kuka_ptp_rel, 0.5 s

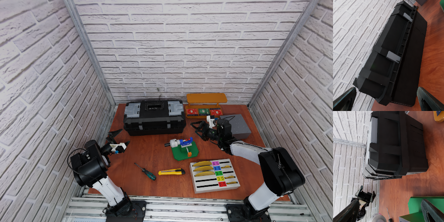R joints 20 97 49 26 -33 61, 406 -67 160, 55 77 -33, 3 -41 -91, 88. L joints 39 104 31 61 80 71, 349 367 141, 74 -67 -4, -38 -37 -85, 87. Camera -91 82 894, 65 3 -76, 3 -100 -2

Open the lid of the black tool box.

R: PTP_REL {A1 -1.75, A2 19.81, A3 7.04, A4 25.91, A5 -0.86, A6 20.49}
R: GRIP(88.4)
L: PTP_REL {A1 1.31, A2 4.94, A3 5.32, A4 5.12, A5 -10.19, A6 10.76}
L: GRIP(88.4)
